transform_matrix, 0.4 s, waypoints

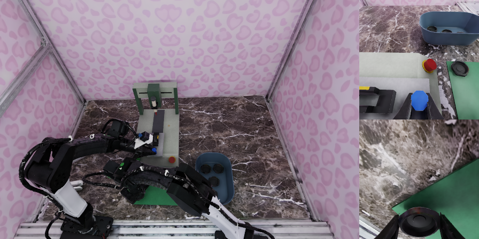R 135 122 33, 1 2 -100, 87 -50 -1, 51. L 313 86 95, 11 -87 -48, -99 -12 0, 19. Camera -123 -116 898, 62 10 -78, 12 -99 -3
right matrix: 0.500 0.866 0.007 0.135 0.865 -0.500 0.024 0.122 0.024 -0.006 -1.000 0.033; gripper: 0.051
left matrix: 0.060 -0.993 0.106 0.313 -0.477 -0.122 -0.871 0.086 0.877 0.002 -0.480 0.095; gripper: 0.019

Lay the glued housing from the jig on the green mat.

right matrix: 0.498 0.867 0.001 0.134 0.867 -0.498 0.000 0.116 0.001 0.001 -1.000 0.019; gripper: 0.039
left gripper: 0.014
